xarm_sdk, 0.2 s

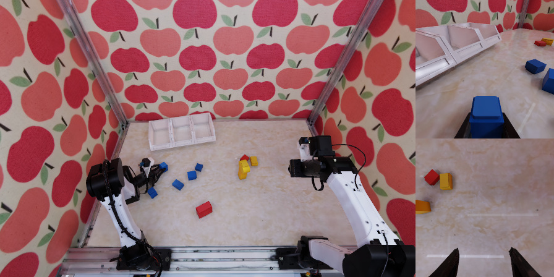R 286 -308 186, 49 0 -87, -2 -100 -1, 59. L 396 296 33, 68 -71 -17, -72 -69 2, 31. Camera -126 43 883, 64 2 -77, 0 -100 -2
right.set_servo_cartesian([286.2, -308.2, 186.1, -179.4, -29.1, -1.3])
right.set_gripper_position(534)
left.set_servo_cartesian([396.1, 295.6, 32.9, 173.3, -80.0, -39.5])
left.set_gripper_position(277)

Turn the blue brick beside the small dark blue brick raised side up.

right.set_servo_cartesian([286.4, -308.2, 186.1, -179.4, -29.2, -1.3])
right.set_gripper_position(539)
left.set_servo_cartesian([396.2, 295.6, 30.9, 170.0, -79.4, -36.1])
left.set_gripper_position(505)
